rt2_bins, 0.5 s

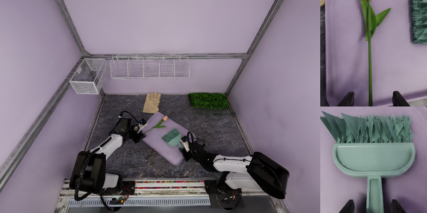R 225 -95 26, 62 44 -65, 58 -82 0, 44. L 308 177 74, 42 -51 -74, -76 -65 2, 44. Camera -121 64 888, 64 -1 -77, -1 -100 0

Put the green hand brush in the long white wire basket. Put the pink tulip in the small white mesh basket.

0 128 128 128 129 127 127 255 128 128 128 129 128 128 255
